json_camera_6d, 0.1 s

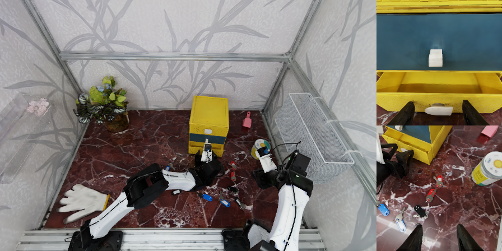R 291 195 772, -23 3 97, 94 -25 23, 47. L 91 142 967, 7 -55 83, 100 7 -4, 64. Camera 898, 1 -63 -78
{"right": {"position": [0.291, 0.195, 0.772], "rotation": [-0.253, -0.967, -0.030, 0.939, -0.253, 0.232], "gripper": 0.047}, "left": {"position": [0.091, 0.142, 0.967], "rotation": [0.037, -0.830, -0.556, 0.997, 0.069, -0.038], "gripper": 0.064}}

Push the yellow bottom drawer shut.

{"right": {"position": [0.291, 0.195, 0.772], "rotation": [-0.252, -0.967, -0.029, 0.939, -0.252, 0.233], "gripper": 0.048}, "left": {"position": [0.094, 0.134, 0.988], "rotation": [0.055, -0.835, -0.548, 0.996, 0.087, -0.033], "gripper": 0.064}}
